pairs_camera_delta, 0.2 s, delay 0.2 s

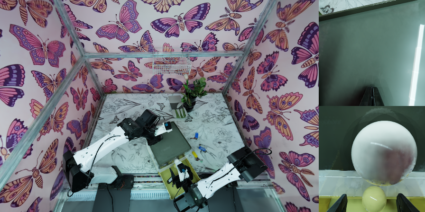R 95 350 745, -41 -42 81, 89 -37 25, 66. L 9 180 733, 58 41 71, 23 75 -62, 0. Camera 902, -1 -64 -77

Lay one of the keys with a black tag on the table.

R: position x=-14 y=-21 z=+6 rotation rx=+1.2 ry=-2.3 rz=+1.6 grip=+1 | L: position x=-10 y=-7 z=+11 rotation rx=-0.6 ry=-0.9 rz=+0.5
